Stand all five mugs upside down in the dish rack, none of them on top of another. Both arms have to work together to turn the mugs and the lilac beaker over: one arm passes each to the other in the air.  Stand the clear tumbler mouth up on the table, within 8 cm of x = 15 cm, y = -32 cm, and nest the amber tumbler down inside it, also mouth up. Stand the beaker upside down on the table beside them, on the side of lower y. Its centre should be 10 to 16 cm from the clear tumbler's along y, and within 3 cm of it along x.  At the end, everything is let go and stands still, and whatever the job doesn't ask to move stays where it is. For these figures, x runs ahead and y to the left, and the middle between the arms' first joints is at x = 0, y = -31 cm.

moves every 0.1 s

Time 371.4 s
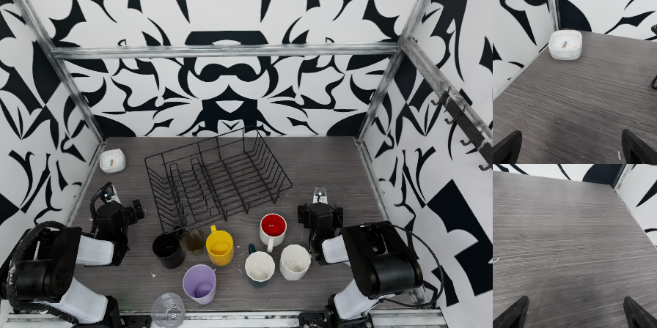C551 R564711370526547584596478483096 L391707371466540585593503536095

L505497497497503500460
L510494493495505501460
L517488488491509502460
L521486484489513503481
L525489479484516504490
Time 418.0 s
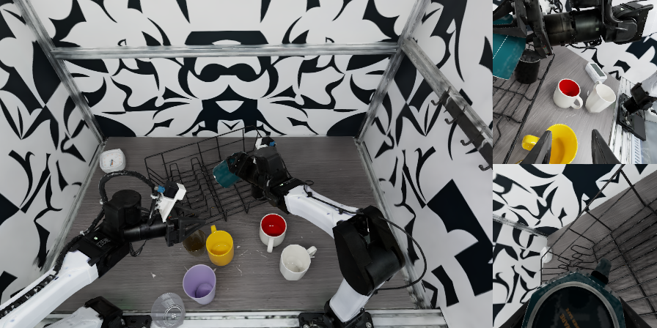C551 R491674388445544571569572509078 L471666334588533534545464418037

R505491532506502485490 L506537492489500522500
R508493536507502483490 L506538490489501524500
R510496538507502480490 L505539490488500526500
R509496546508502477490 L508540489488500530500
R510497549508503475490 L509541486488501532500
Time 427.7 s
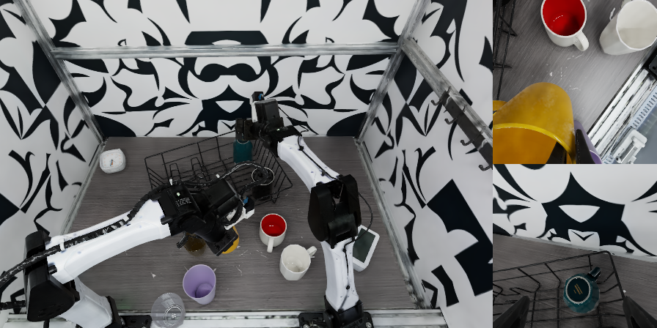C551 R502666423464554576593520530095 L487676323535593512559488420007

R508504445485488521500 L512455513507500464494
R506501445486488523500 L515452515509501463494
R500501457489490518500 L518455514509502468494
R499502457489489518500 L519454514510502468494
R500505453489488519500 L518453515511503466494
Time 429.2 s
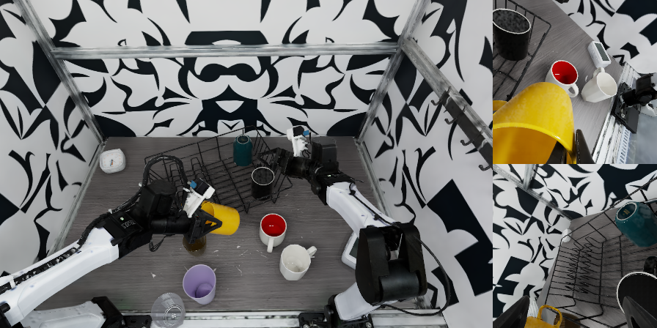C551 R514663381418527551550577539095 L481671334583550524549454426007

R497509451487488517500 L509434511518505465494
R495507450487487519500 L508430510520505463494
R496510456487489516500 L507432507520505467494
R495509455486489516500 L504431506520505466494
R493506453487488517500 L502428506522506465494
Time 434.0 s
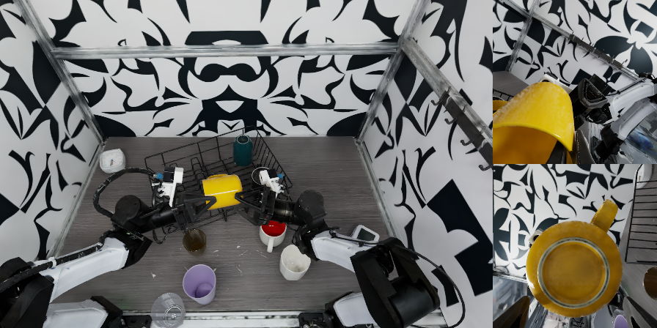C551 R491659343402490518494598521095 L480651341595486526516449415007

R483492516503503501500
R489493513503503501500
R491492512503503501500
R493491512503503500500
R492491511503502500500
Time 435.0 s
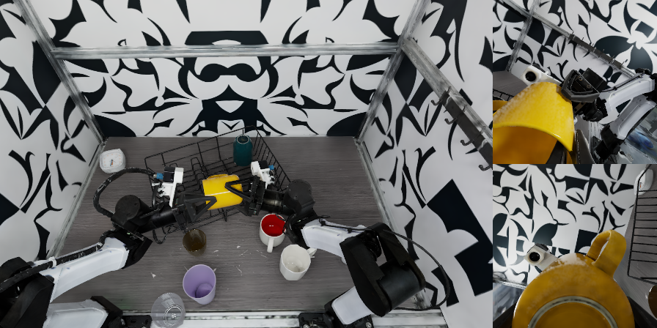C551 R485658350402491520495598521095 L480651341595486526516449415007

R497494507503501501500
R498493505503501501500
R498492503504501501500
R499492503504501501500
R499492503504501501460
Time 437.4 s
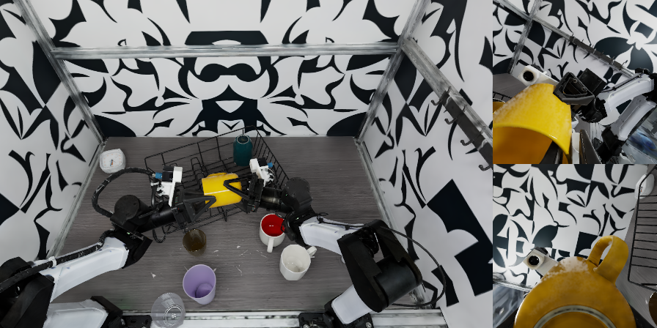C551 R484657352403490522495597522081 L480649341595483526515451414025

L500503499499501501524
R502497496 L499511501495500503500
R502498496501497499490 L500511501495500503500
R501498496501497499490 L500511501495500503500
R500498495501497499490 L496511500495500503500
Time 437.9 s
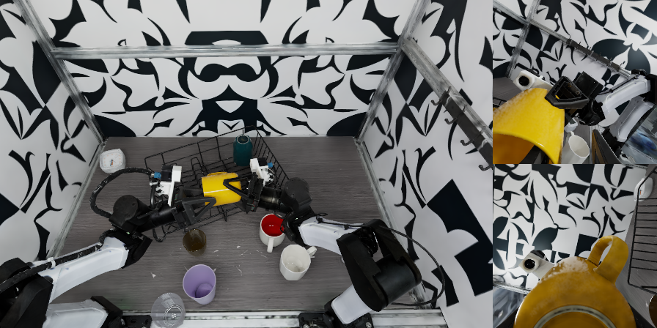C551 R484657352403489522495597523081 L480648341595483526515452414038

R500498495501497499490 L492511500496500503500
R502499495 L485510496496501502500
R504499495 L478512495496501502500
R508500494 L471512491496501502500
R512501493 L468512489496502502500
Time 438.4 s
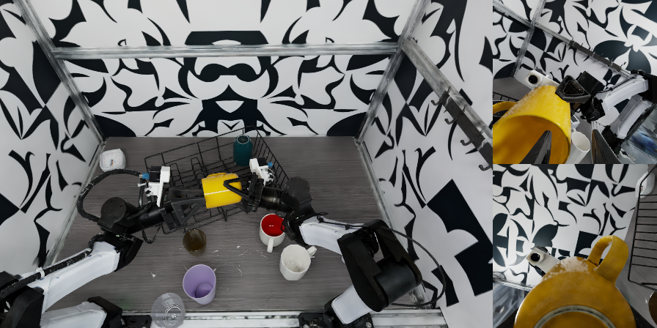C551 R485656352403490520494597523081 L472648340594483529518453414038

R512504495502500497490 L472513489491503501500
R511510497503499493490 L478515491487504499500
R507516503504499487490 L487517493481505497500
R504520507506498483490 L492518496477504495500
R500520513508497480490 L497517499474503493540
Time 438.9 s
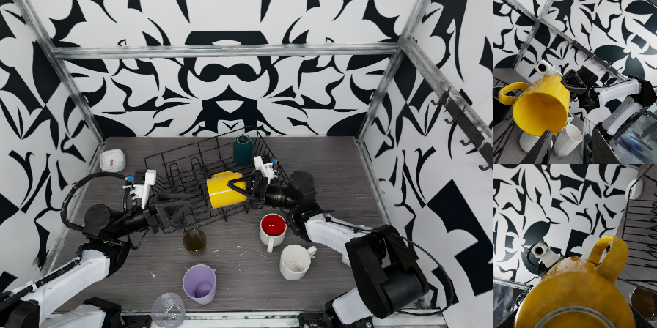C551 R488658354402499519504595529081 L464650339594484530515440421047

R499522516511497479490 L499517502472502492540
R498527519511496477490 L502518506471501491540
R497536521510496475490 L505519510469499490519
R496544524507495473490 L507520512468498490510
R497549525506495472490 L508519512469498490500
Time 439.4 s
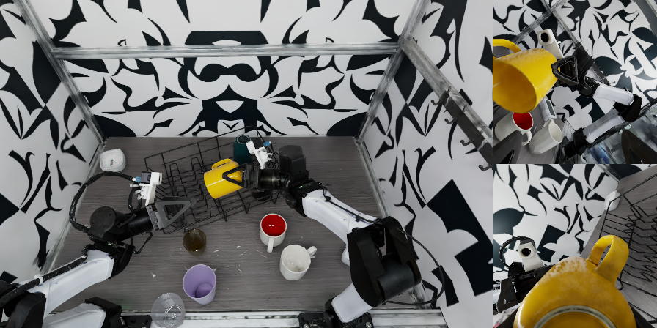C551 R486661365404520519526584548081 L466653340593484533506418443095

R499549526505495471490 L507518513470497491500
R500546525506495471490 L507518513471497491500
R500544524506494471490 L507516511475497492500
R501543523505493471490 L506516511477497493500
R502543523504493471490 L503513509484497495500
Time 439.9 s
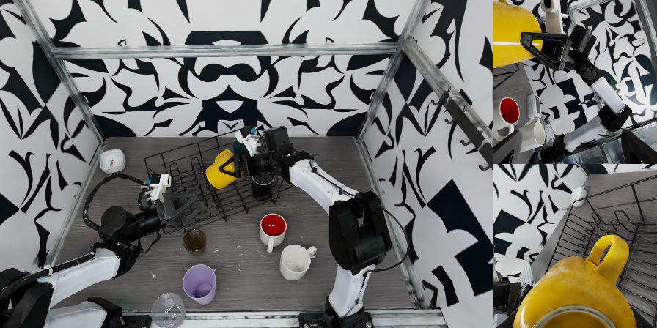C551 R484670381414547521549563560081 L469657343591485538498405469095

R502542520504493471490 L500509507489497497500
R502541516503492471490 L499508505493498499500
R503540515503492472490 L500508503495498499500
R505538514502492472490 L500508502496499500500
R507538513502493471490 L500508502496499500500
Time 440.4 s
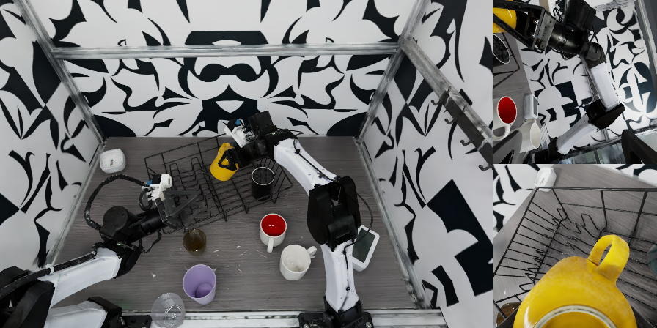C551 R484679395432569525561535571081 L469657344590485540496404473095

R510536509501493471490 L500508502497499500500
R511534505500494472490 L500507501
R511530497497495478490 L500506500
R513528494497496480490 L500502499
R513527492496496482490
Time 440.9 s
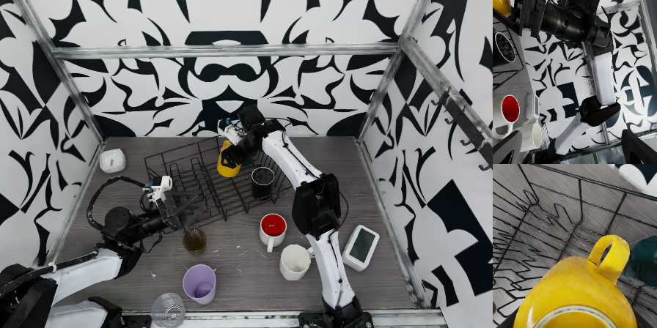C551 R486684402450582529564512576081 L469659344590487541497403476095

R512524493496497484490
R509522493495497487490
R509521490494498489490
R510520489494498489490
R511520488494498490490
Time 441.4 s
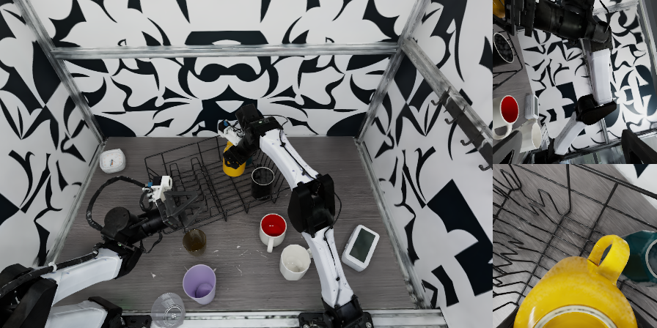C551 R489687404460586531563502577081 L469659344590486541496403476095

R510519489495498490490
R508519489494498492490
R506518489494499493490
R503517488493499495490
R502516488493499496490
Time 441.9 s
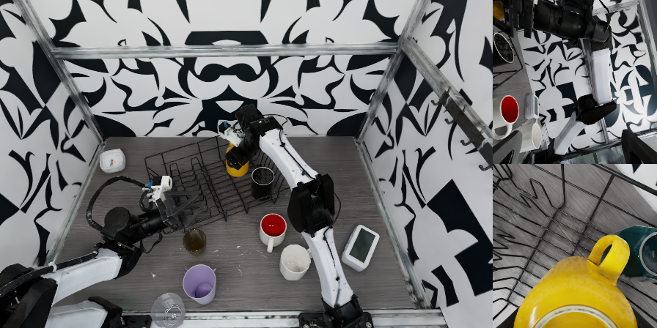C551 R491688404465588532562497578081 L469659344590486541496403476095

R501515487493499497490
R501515487493499497490
R501514488493499497490
R501513491494500498490
R501509494496500499490
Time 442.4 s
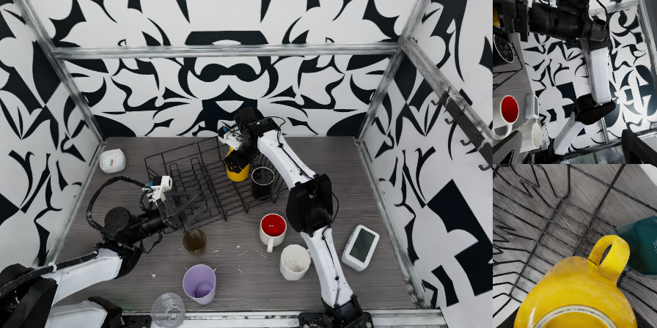C551 R491691402467591526562500579081 L469659344590486541496403476095

R501502497
R500498499
R500497500
R500497500
R500497500
R500497500
R500497500
R499495501
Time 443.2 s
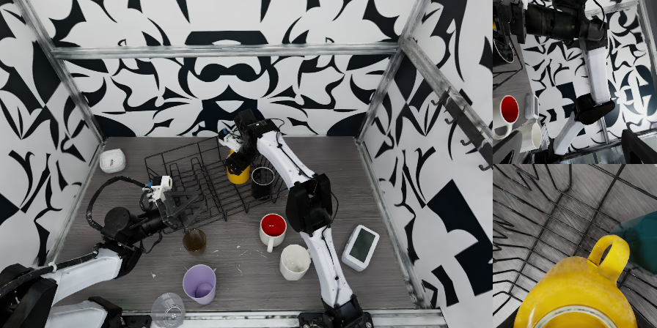C551 R492693401468591524562501579081 L469659344590486541496403476095

R499493502
R499493502
R499493502
R500499502
R500506501501500500490
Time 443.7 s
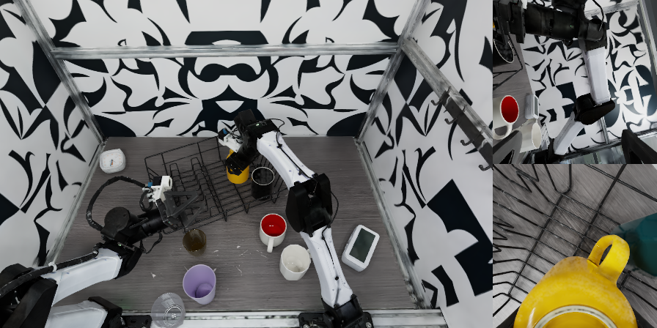C551 R491694401467591525561501579081 L469659344590486541496403476095

R501512500
R501512500
R501508502501500500490
R500501503
R499498504
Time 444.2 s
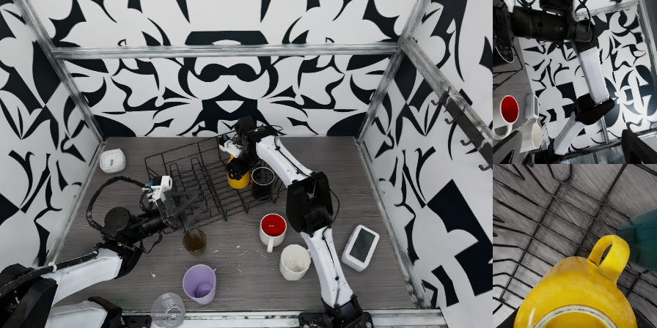C551 R491700401468592523561501579081 L469659344590486541496403476095

R500501503
R501504501
R501502500
R500500501
R500500501
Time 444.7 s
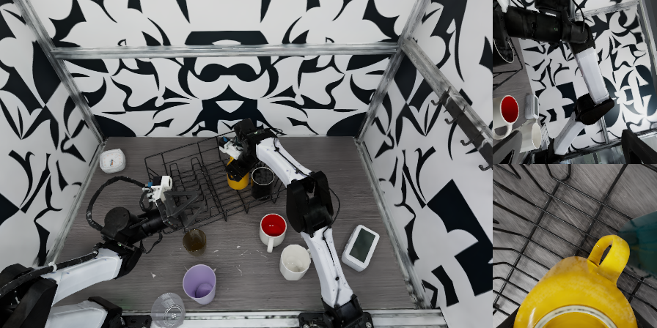C551 R491702401468591524561501579081 L469659344590486541496403476095

hold
hold
R502499498
R502499498
R502499498
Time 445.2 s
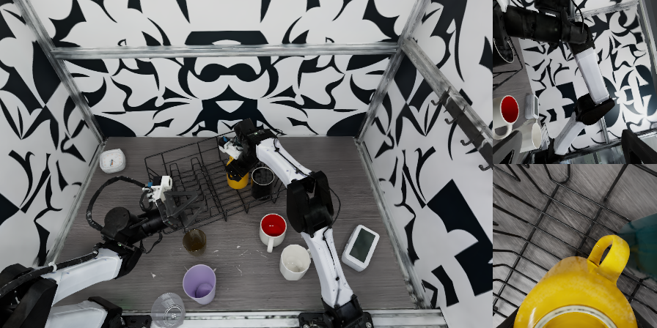C551 R491703402467591525561500579081 L469659344590486541496403476095

R501499498
R501499498
R501499498
R502499498
R502499498
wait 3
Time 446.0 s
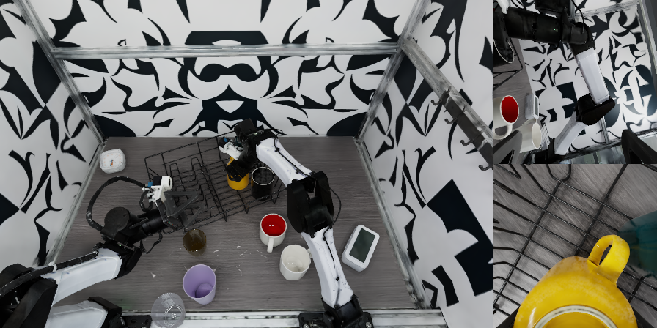C551 R491702401467591524561501579081 L469659344590486541496403476095

R500499501500500500515
R500499501500500500515
R500500501500500500514
R499503500
R500509500
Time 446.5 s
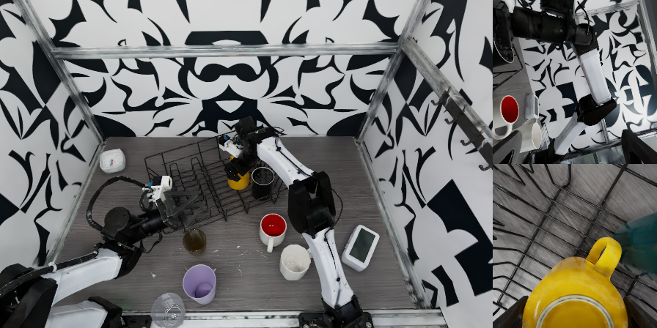C551 R491700401467591526561500579095 L469659344590486541496403476095

R500510500
R500507500
R500506499
R501499498497500498500
R502494496496500498500
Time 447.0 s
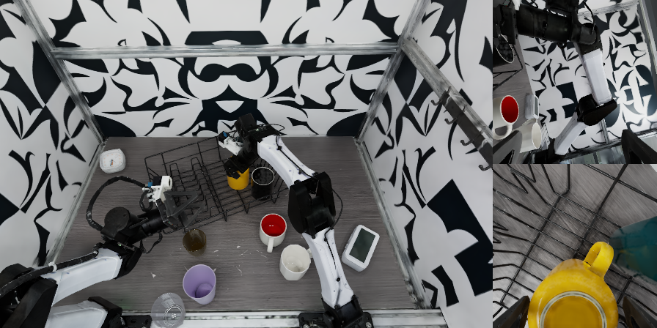C551 R491695402465589529561499579095 L469659344590486541496403476095

R502485495496500498500
R504485493494500497500
R510492485492504496500
R517498477490508495500
R525508465487514495500
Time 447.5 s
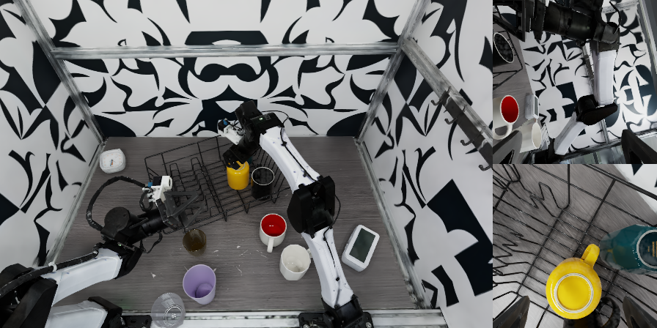C551 R492684401466589529563499577095 L469659344590486541496403476095

R530498462489520495500
R532490462493524497460
R532488467497526498460
R525496476498521498461
R524506478497521497482
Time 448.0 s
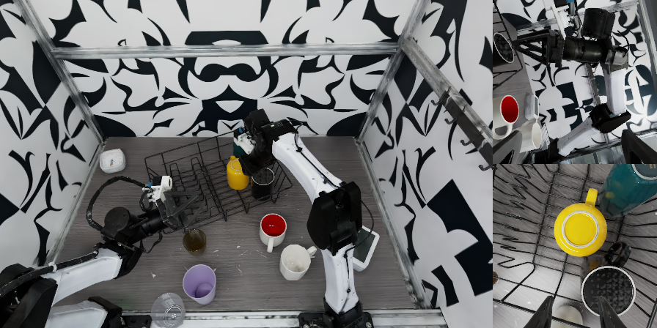C551 R503679385474593527580504560043 L469659344590486541496403476095

R524512477496522497491
R524515474495520496500
R525512471496521497500
R525510472497521497500
R525512471497520497500
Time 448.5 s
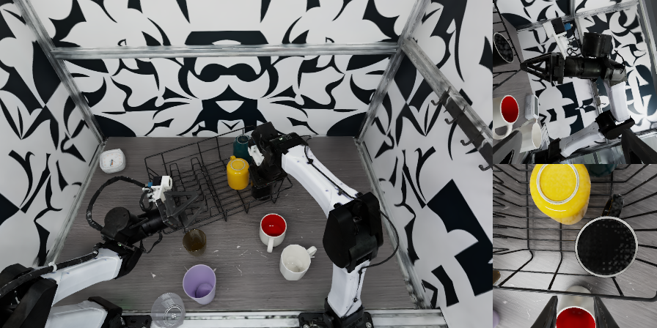C551 R511682373482595526591506541039 L469659344590486541496403476095

R526514471496521496500
R526517469496522496500
R525518472495520496500
R526519470495522496500
R525519472495522496500
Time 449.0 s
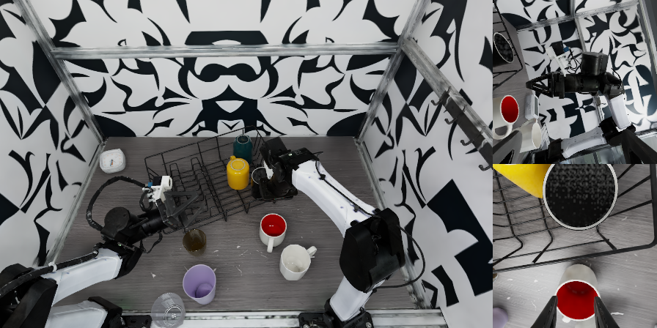C551 R520686361489596524598507519039 L469659344590486541496403476095

R524519473495520495500
R522517477495518495500
R520516480496517495500
R519517481495515495500
R518516483495513494500
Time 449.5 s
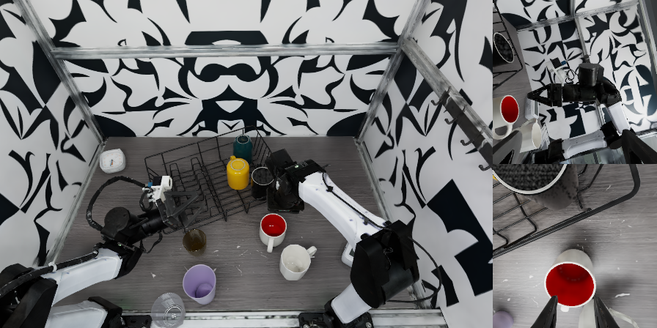C551 R525689354493597522600507500039 L469659344590486541496403476095

R515514487496510494500
R515514487496509494500
R515514486496508494500
R515513485496508494500
R515513486496508494500
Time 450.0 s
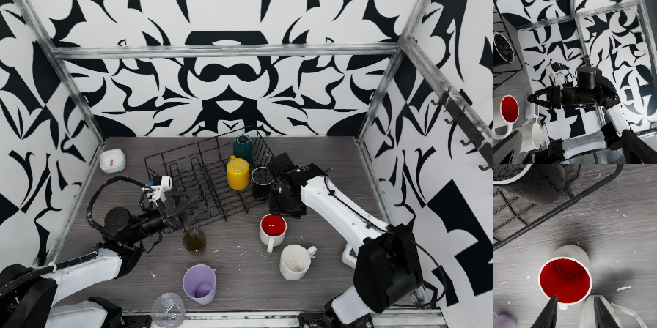C551 R527690351495598521599507492039 L469659344590486541497403476095

R515513486496508494500
R514513488496506494500
R513512489496505494500
R511511491496504494500
R511511492496503494500
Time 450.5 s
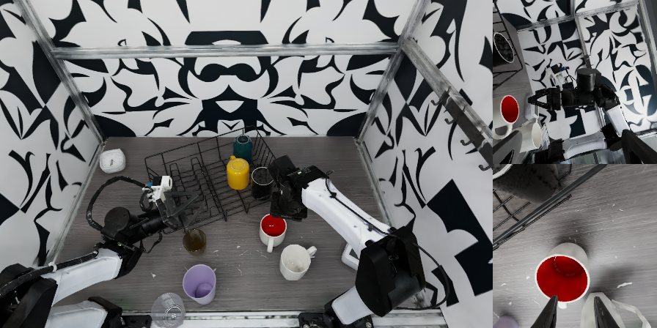C551 R527690350496598521599507488039 L469659344590486541497403476095

R511511492496502494500
R511511492496502494500
R510510493497502494500
R507507495497502496500
R504504498499501497500
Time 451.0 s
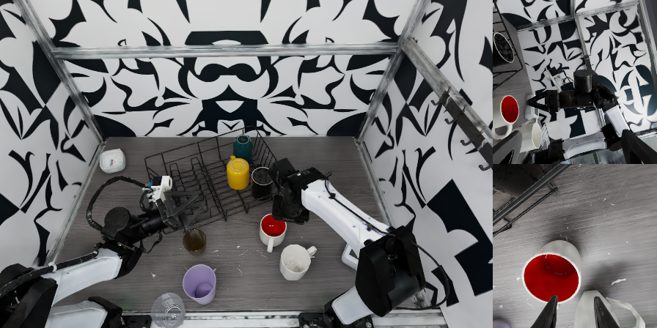C551 R530692348501598518599502485039 L469659344590486541497403476095

R501502499
R500502500
R499502499
R499502499
R499502499
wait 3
R499508500
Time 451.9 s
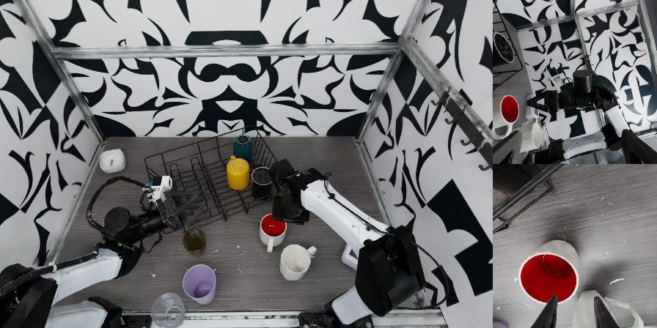C551 R531693347502598518599500485039 L469659344590486541497403476095

R500515500499501500500
R500524500500502500500
R499528502501503501500
R498529505502503502500
R497527508504503502500
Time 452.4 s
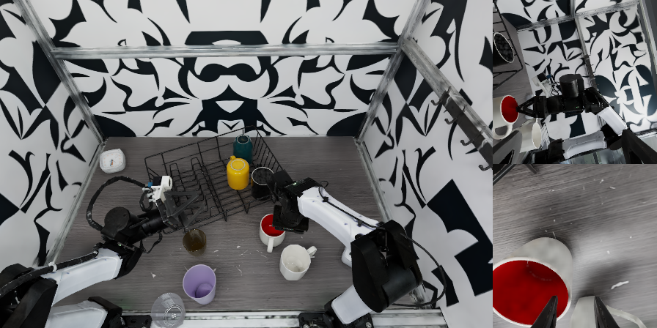C551 R532704344505599513599498483039 L469659344590486541497403476095

R496520510504502502500
R496514511505501502500
R495506511505501502500
R496502509504501502500
R497500507503501502500
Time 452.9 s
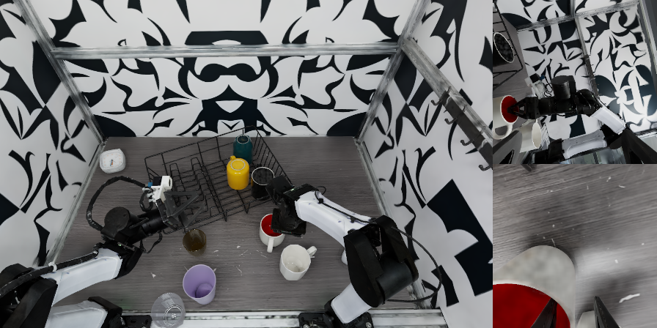C551 R531709346504599515598499482039 L469659344590486541497403476095

R498499506
R499500505
R499500504
R499500503
R500500502
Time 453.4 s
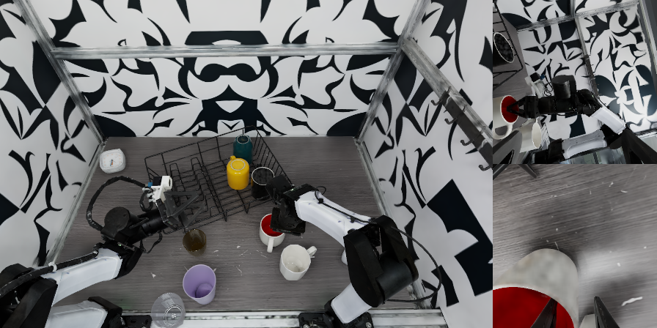C551 R531709347503599517598500482039 L469659344590486541497403476095

R500500501500500500461
R500500500500500500461
R500500500500500500484
R500499500500500500493
R500499500500500500493
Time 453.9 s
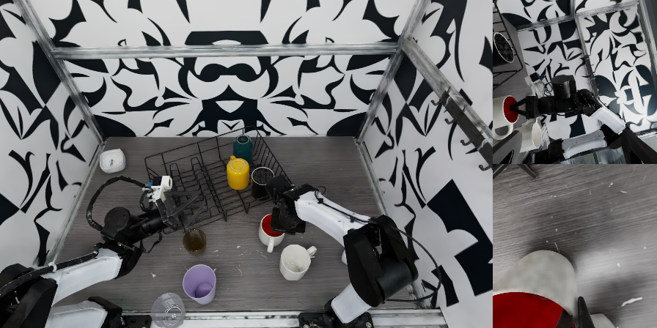C551 R531709347503599517598500482008 L469659344590486541497403476095

R499499500500500500493
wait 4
R500494501
R500488501
R500476500
R499464502
R495455505503500506493
R493451506505501511493
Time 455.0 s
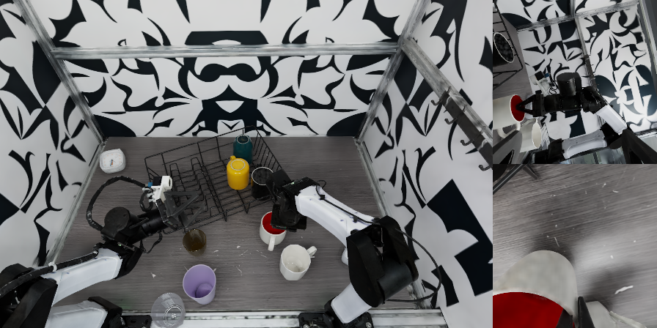C551 R531703346504599514598499482008 L469659344590486541497403476095

R490453502505502517493
R488453500505502521493
R482455500506502526493
R478456501507501529493
R473457502508501532493
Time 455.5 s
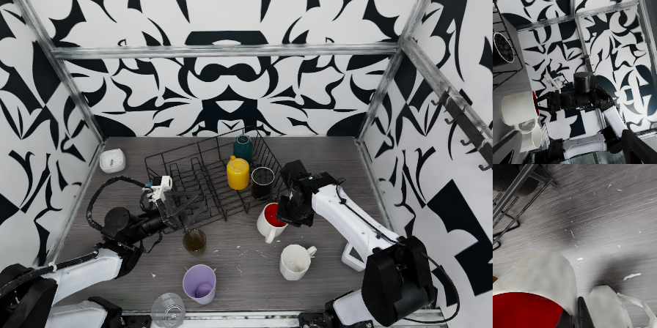C551 R530692346484597517595519475008 L469659344590486541497403476095

R471458503508501533493
R468460505508501534493
R466462505509501535493
R464462506509501536493
R462460507511500537493
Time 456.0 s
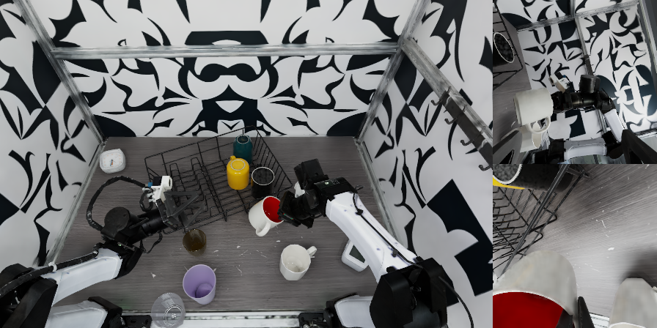C551 R524685345457588521582547469008 L469659344590486541497403476095

R461457509512500538493
R460455511513500538493
R460452511513500538493
R460450512514499539493
R460448511515499539493
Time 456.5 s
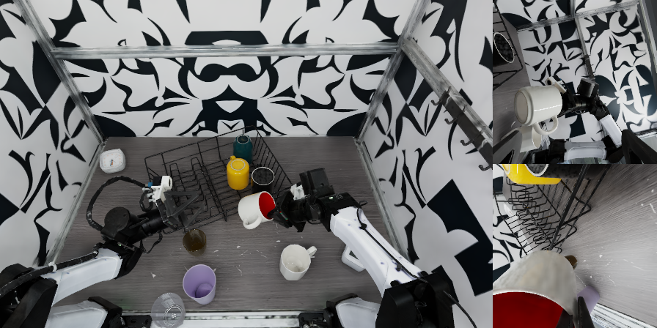C551 R515683345434570528559571462008 L469659344590486541497403476095

R460446510515498540493
R460442509516497539493
R460438508517496540493
R459436506518495538493
R460434504518494537493
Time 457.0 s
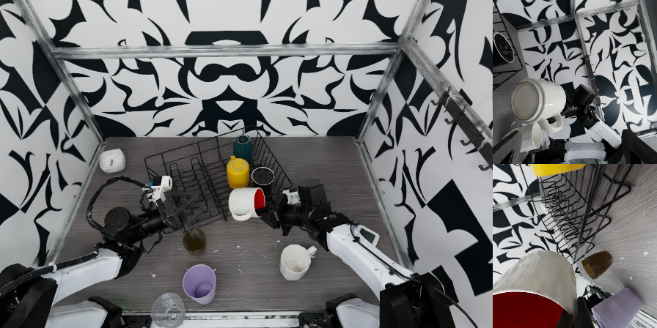C551 R505681347417545534529585457008 L469659344590486541497403476095

R461435503519494534493
R464438502519494531493
R470444501519494526493
R475448500519495522493
R480449501520496518493
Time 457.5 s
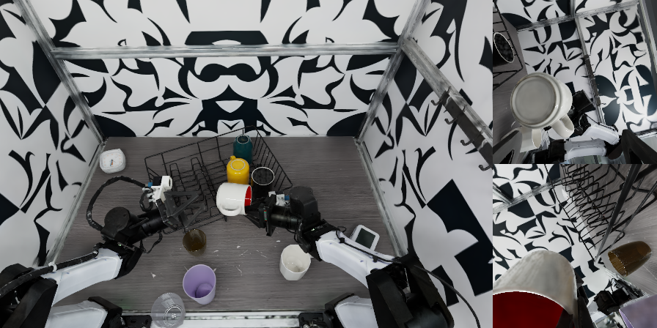C551 R495677347409525534508589456008 L469659344590486541497403476095

R483452501520497516493
R485455501520498514493
R487458501519498513493
R487460500519499512493
R488460500519499512493
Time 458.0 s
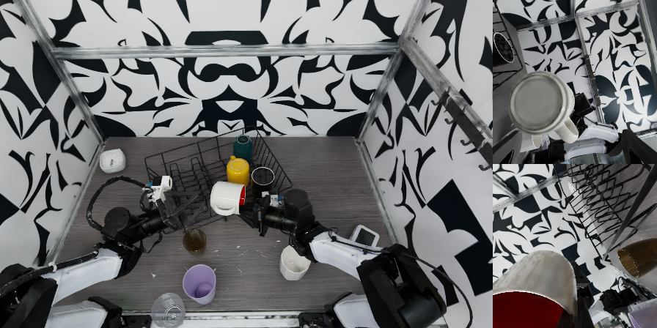C551 R490677347408519534503590457008 L469659344590486541497403476095

R491459501519499511493
R494458501519499511493
R496458502519499510493
R496459501519498510493
R496460500518498509493
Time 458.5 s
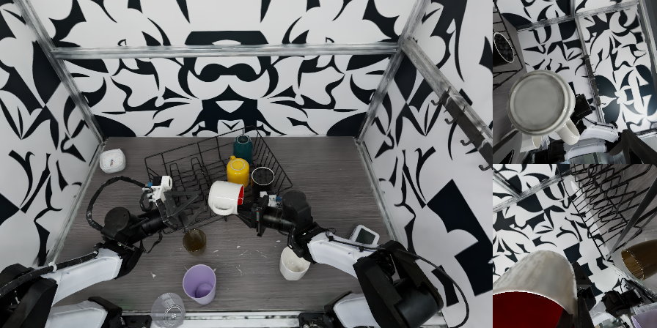C551 R489676347408517534501591458008 L469659344590486541497403476095

R496461500518498509493
R497462499517498508493
R497464499516498508493
R498469499514498507493
R498472499512499506493
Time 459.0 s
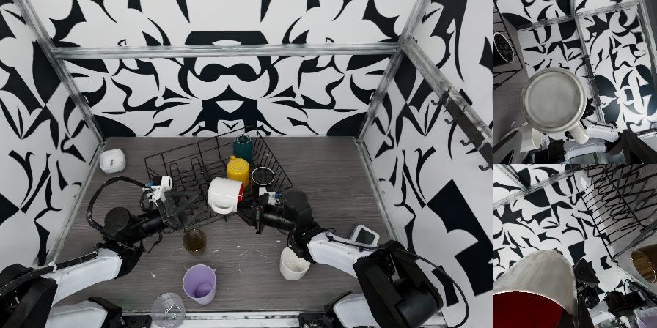C551 R489671348407510535498594465008 L469659344590486541497403476095

R499477499510499504493
R499483500507499503493
R500490501504500502493
R499496503
R500499503
